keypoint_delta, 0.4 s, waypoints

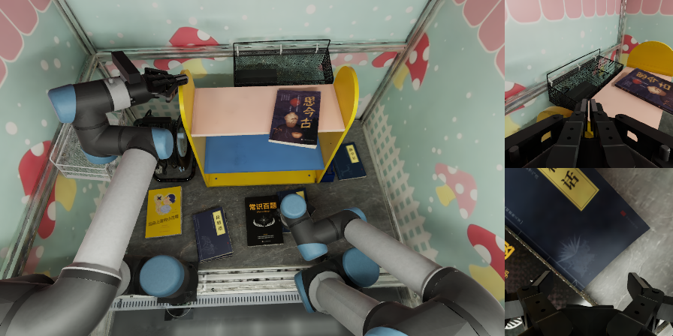R 164 1024 291, 11 99 5, 73 -4 -69, 85. L -191 519 560, 75 29 60, 62 1 -78, 4. Camera 1075, 1 88 48, 100 -1 0

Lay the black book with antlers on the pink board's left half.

R427502435447499436510504547 L499505501497502504503502496
